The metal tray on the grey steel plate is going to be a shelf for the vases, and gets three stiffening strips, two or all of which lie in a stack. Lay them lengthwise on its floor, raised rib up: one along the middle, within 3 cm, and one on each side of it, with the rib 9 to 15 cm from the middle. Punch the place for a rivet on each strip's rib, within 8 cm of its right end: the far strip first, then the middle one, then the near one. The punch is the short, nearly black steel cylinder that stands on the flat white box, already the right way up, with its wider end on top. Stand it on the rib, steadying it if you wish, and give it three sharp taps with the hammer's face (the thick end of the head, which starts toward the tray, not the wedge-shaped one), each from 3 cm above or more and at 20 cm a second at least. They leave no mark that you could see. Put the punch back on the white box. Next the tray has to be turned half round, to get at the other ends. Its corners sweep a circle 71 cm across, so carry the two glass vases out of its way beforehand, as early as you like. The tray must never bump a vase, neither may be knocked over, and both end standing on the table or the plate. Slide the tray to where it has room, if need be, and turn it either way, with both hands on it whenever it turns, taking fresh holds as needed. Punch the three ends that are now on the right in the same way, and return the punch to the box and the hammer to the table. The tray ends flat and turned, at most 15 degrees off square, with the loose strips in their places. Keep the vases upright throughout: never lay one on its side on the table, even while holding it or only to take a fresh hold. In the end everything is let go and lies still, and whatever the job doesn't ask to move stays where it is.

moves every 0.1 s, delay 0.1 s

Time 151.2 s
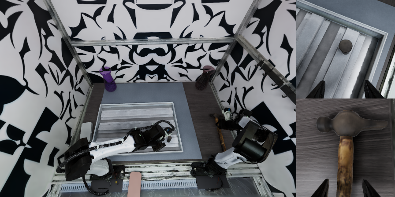C553 R631712348491591540599513494050 L524696314551582526544501410056

R488436480500517495507 L526526513496500509500
R481433470501527493500 L518533507497500506500
R477445463499531494500 L510529503498500503500
R482456463497532494500 L511519503
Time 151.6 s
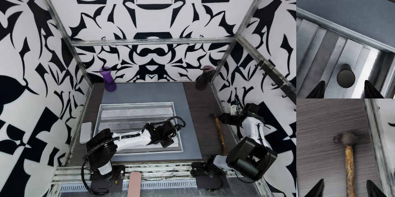C553 R627687347504586551598506482059 L533704318543587523544502410056

R493477469494528497500 L509508502
R500490474493524497500 L506503501
R506502480492518498500 L503502500
R508506485492512497500 L502502499
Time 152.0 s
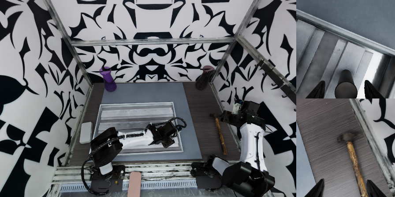C553 R622675341516584551593505462059 L535707319544587523544502410056

R509506489494508497500 L501503498
R508506492495506496500 L500503498
R507506493495504496500 L499503498
R507506493496504496500 L499502499
